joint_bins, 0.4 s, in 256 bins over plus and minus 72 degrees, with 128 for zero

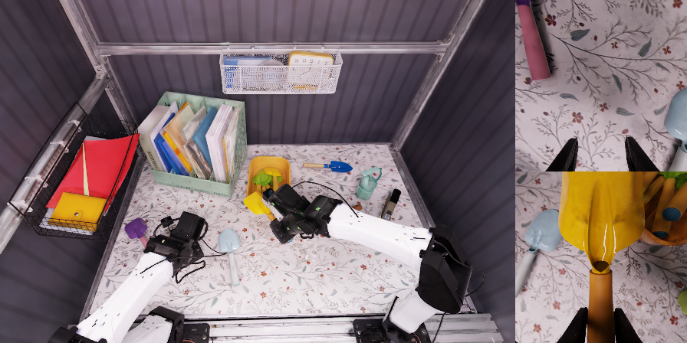R joints 51 95 74 -42 7 12, 271 -5 138, 36 28 -89, 60 -80 0, 23. L joints -19 59 37 -51 -19 -46, 210 288 89, 36 20 -91, 51 -86 1, 43. Camera -111 66 883, 63 -1 -78, -2 -100 -1

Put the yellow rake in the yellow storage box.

124 157 163 116 149 159 0 81 145 138 124 128 105 126
